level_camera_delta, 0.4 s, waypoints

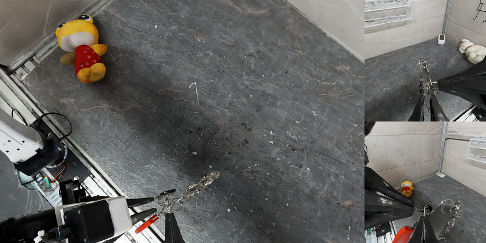R -12 380 -29, -20 18 96, 98 -1 20, 1. L -49 378 -8, 89 37 27, 28 1 -96, 11. Camera 750, 0 97 26, 100 0 0

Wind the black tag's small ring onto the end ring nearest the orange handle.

R500502500500500500499 L500500500500500500501
